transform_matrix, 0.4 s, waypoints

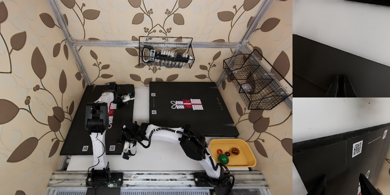R 195 222 60, 1 59 -81, 4 81 59, 52. L 505 221 49, 32 -47 -82, -93 -30 -19, 9. Camera -123 79 885, 64 -1 -77, -1 -100 1
right matrix: -0.999 0.037 0.009 0.195 0.036 0.807 0.590 0.222 0.014 0.590 -0.808 0.060; gripper: 0.052
left matrix: 0.162 -0.934 0.318 0.505 -0.827 -0.304 -0.473 0.221 0.539 -0.186 -0.822 0.049; gripper: 0.009

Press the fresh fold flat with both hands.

right matrix: -0.990 0.124 0.074 0.202 0.144 0.804 0.576 0.205 0.012 0.581 -0.814 0.087
left matrix: 0.170 -0.937 0.305 0.504 -0.831 -0.302 -0.466 0.223 0.529 -0.174 -0.831 0.073; gripper: 0.008
